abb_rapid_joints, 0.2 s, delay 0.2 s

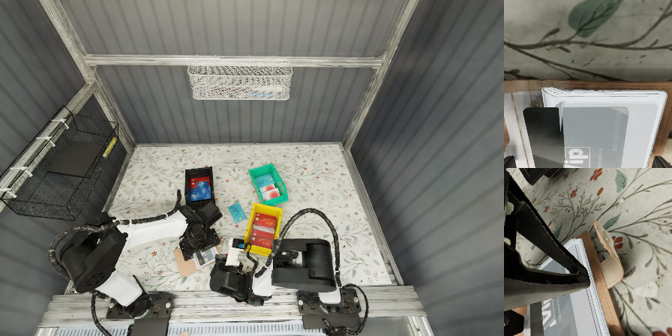R joints 84 111 35 37 42 77, 147 68 24, 72 50 -48, 9 -75 -65, 0. L joints -45 92 49 -45 1 -72, 177 124 26, 0 -2 -100, 45 -89 2, 87. Camera -131 -49 871, 64 -2 -77, -2 -100 0
T_ROB_R: MoveAbsJ [83.7,111.0,34.9,36.8,41.9,76.5], vmax, fine, tool0;
T_ROB_R: g_MoveTo 0.0;
T_ROB_L: MoveAbsJ [-44.6,92.1,48.5,-45.1,1.3,-71.7], vmax, fine, tool0;
T_ROB_L: g_MoveTo 86.8;

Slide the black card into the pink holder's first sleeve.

T_ROB_R: MoveAbsJ [83.6,110.7,35.2,35.0,41.5,76.5], vmax, fine, tool0;
T_ROB_L: MoveAbsJ [-44.7,92.8,48.3,-42.9,1.2,-71.3], vmax, fine, tool0;
T_ROB_L: g_MoveTo 86.2;
